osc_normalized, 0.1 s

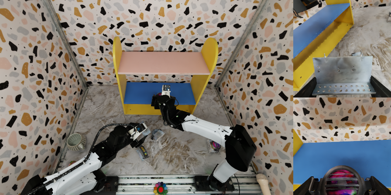R 415 -35 252, 95 7 -31, 4 -99 -11, 86. L 230 81 179, 62 -67 -40, -78 -56 -27, 75. Camera -116 65 880, 64 -1 -77, -1 -100 1

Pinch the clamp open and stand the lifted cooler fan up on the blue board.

[0.085, 0.011, -0.035, -0.022, 0.002, 0.000, -0.68, 0.000, 0.000, 0.000, 0.000, 0.000, 0.000, -0.44]
